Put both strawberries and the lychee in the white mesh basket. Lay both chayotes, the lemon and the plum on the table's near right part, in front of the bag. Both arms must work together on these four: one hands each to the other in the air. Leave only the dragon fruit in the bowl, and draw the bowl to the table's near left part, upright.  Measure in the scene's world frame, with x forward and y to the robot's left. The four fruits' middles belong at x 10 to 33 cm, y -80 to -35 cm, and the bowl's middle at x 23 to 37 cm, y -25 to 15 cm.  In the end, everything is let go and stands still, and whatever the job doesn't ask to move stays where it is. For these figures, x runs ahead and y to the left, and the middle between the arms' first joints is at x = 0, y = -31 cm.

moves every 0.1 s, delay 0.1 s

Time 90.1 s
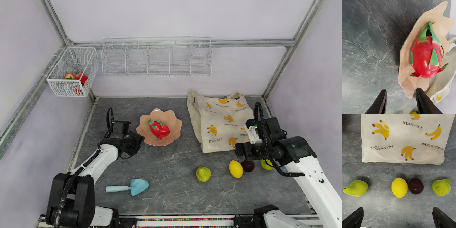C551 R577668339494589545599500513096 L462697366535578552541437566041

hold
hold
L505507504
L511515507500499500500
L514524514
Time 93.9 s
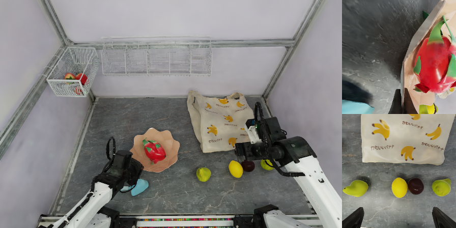C551 R577668339494589545599500513096 L464707337534578553540437566003

L500504494
L500504494
L500504495
L501504496
L501503497
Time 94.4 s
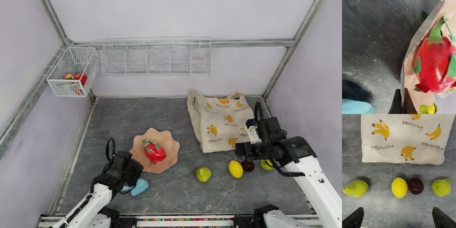C551 R577668339494589545599500513096 L464707337534577554540437566003

L500503497
L500503498
L500503498
L500503498
L500503498
L500503498
L500502498
L500502498
L500502498
L500502498
L500502498
L500502498
L500502498
L500501498
L500501498
L500501498
L500501498499501500530
L500501498499501500530
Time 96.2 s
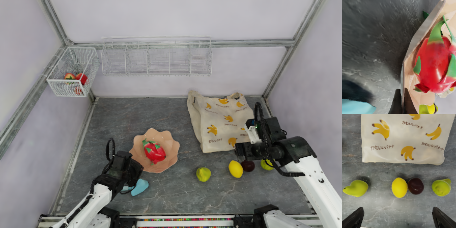C551 R577668339494589545599500513096 L464708336534578553541437566007

L500498501501500500520
L502487510506500499500
L497474504507499498500
L492462496507499498500
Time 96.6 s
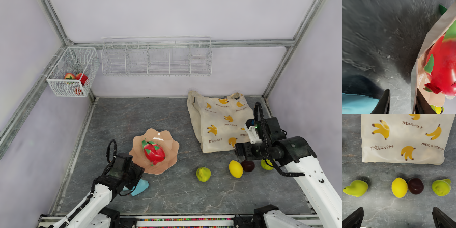C551 R577668339494589545599500513096 L463711333533581548542442569031

L490440492506499499540
L490427491504500499540
L492435492500500500540
L493451491498500500526
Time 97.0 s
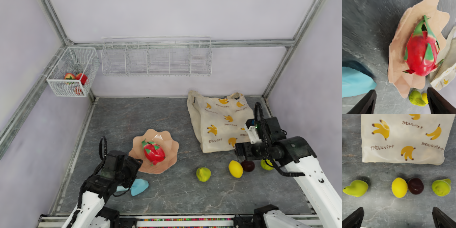C551 R577668339494589545599500513096 L461692332535576555541435564076

L495477490496500501516
L496491493497500501500
L498496498
L499493502
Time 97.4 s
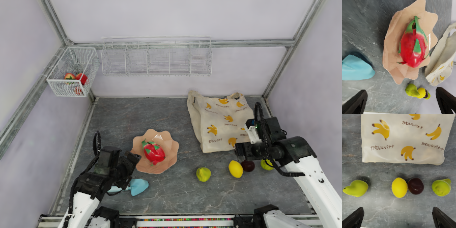C551 R577668339494589545599500513096 L460685328534578552542438566096

L499491505503499499500
L499490506503499499500
L500490507503499499500
L500491506503499499500
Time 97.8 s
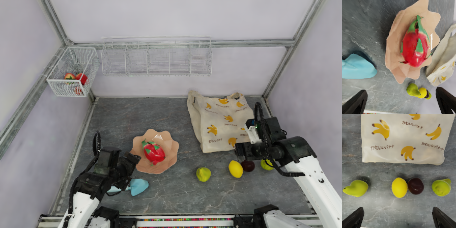C551 R577668339494589545599500513096 L460685328534579551542438566096

L500495504
L500498502
L500498502
L501498502
L501498502
L500498502
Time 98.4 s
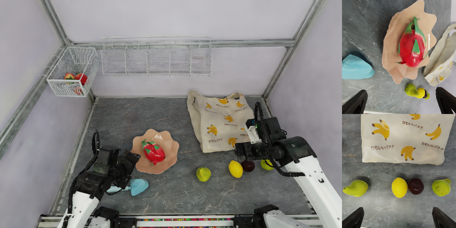C551 R577668339494589545599500513096 L460683329534578552542437566096

hold
hold
hold
hold
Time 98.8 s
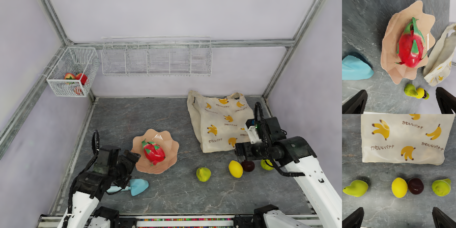C551 R577668339494589545599500513096 L460683329534577553542437565096

hold
hold
hold
hold
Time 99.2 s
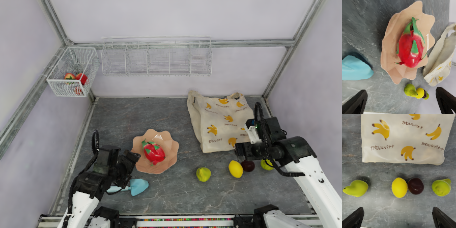C551 R577668339494589545599500513096 L460683329534577553541437565096

hold
hold
hold
hold
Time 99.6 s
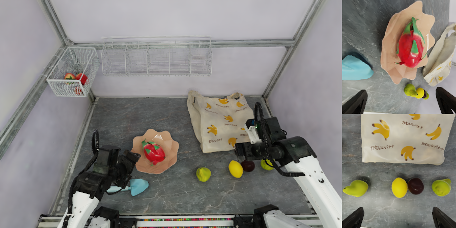C551 R577668339494589545599500513096 L460683329534577553541437565096

hold
hold
hold
hold
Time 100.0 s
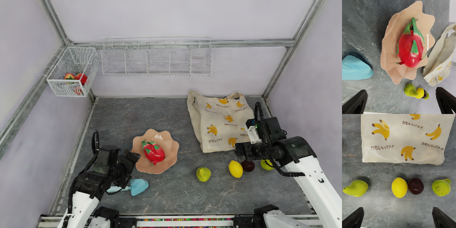C551 R577668339494589545599500513096 L460683329534577553541437565096

done
